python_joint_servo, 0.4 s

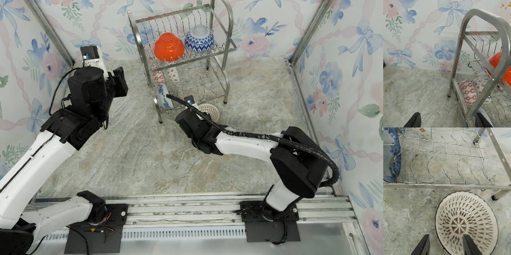R joints 52 95 54 -6 39 16, 338 -55 115, 82 1 -58, 19 -95 25, 34. L joints -27 63 64 -17 -28 -15, 357 206 348, 96 1 -27, 5 -99 12, 53. Camera -105 -19 836, 48 -2 -88, -2 -100 1
right.servo_j([0.903, 1.653, 0.940, -0.101, 0.683, 0.279])
right.gripper.move(0.034)
left.servo_j([-0.473, 1.105, 1.113, -0.304, -0.486, -0.264])
left.gripper.move(0.053)

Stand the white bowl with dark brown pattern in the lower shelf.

right.servo_j([0.842, 1.813, 1.001, 0.030, 0.648, 0.233])
left.gripper.move(0.054)
